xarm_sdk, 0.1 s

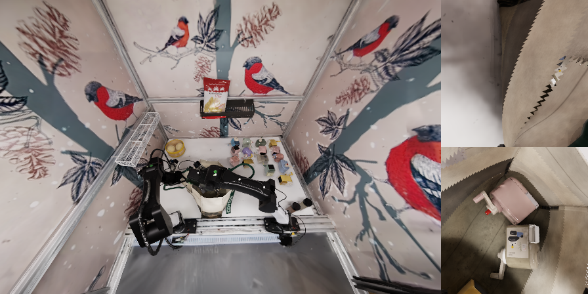R 197 118 237, 54 9 -84, 56 -78 28, 90. L 221 281 175, 25 -54 -80, -5 -84 54, 10. Camera -120 59 884, 65 -1 -76, -2 -100 0
right.set_servo_cartesian([197.1, 118.1, 236.5, 161.9, -27.9, 44.6])
right.set_gripper_position(839)
left.set_servo_cartesian([221.2, 280.5, 174.6, 146.0, -13.8, 6.0])
left.set_gripper_position(96)

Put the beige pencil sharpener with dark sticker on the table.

right.set_servo_cartesian([209.9, 112.6, 186.4, 159.5, -19.1, 46.4])
right.set_gripper_position(850)
left.set_servo_cartesian([221.3, 280.5, 174.7, 146.0, -13.8, 6.0])
left.set_gripper_position(46)
